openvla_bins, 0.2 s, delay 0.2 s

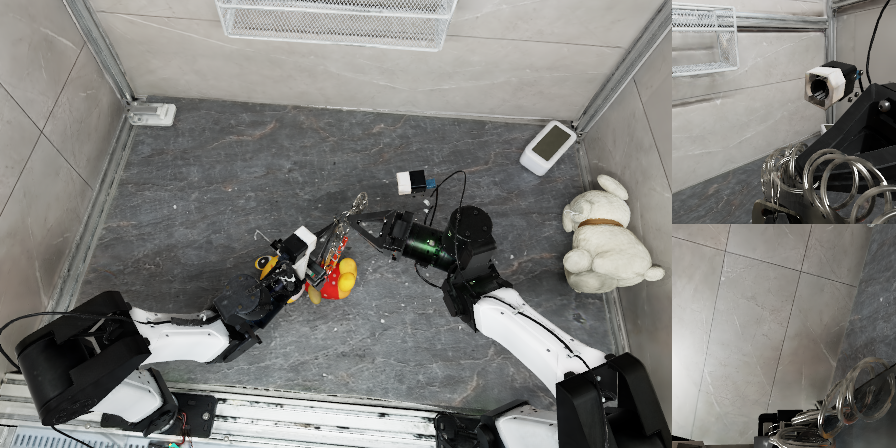R 32 -3 748, -93 -32 19, 11 24 96, 1. L -10 11 763, 66 -73 18, 75 63 -21, 2. Camera 924, 1 -46 -89

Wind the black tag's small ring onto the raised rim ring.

128 129 129 113 117 133 0 128 128 128 128 128 128 0
